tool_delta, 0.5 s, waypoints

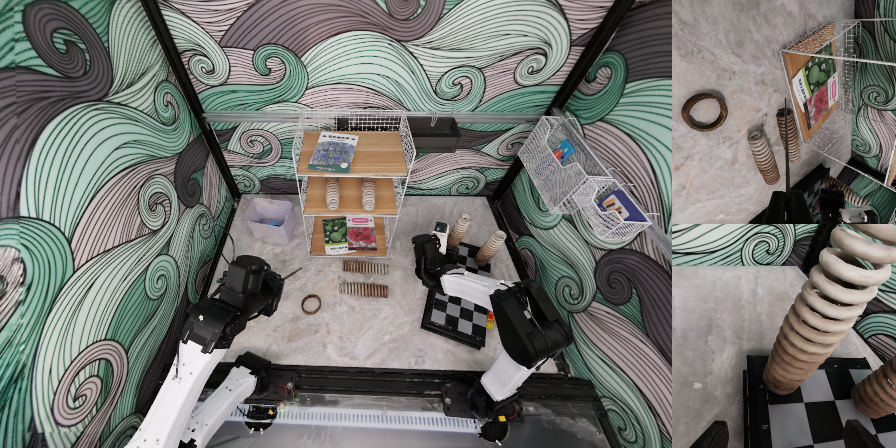R 348 775 504, 58 39 72, 81 -30 -50, 65. L -159 651 319, 25 71 65, 25 -70 67, 3. Camera 897, -2 79 62, 100 2 0

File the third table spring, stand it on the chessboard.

R478469448525485452501 L500500500500500500497
